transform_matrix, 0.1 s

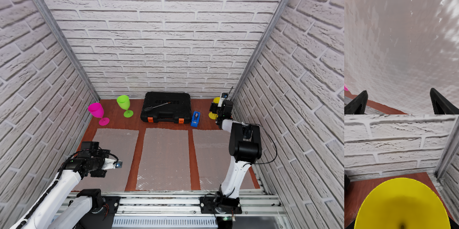R 585 -395 137, 94 -13 -33, -14 -99 0, 83. L 194 307 65, 38 0 -92, -92 7 -38, 89. Camera -52 -54 805, 63 -1 -78, 0 -100 1
right matrix: 0.324 -0.137 0.936 0.585 -0.048 -0.991 -0.128 -0.395 0.945 -0.003 -0.328 0.137; gripper: 0.083
left matrix: -0.064 -0.922 0.383 0.194 -0.998 0.069 0.000 0.307 -0.027 -0.382 -0.924 0.065; gripper: 0.089

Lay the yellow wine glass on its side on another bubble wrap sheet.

right matrix: 0.356 -0.130 0.925 0.586 -0.053 -0.991 -0.119 -0.395 0.933 -0.007 -0.360 0.121; gripper: 0.068
left matrix: -0.064 -0.922 0.383 0.195 -0.998 0.069 0.000 0.307 -0.027 -0.382 -0.924 0.065; gripper: 0.090
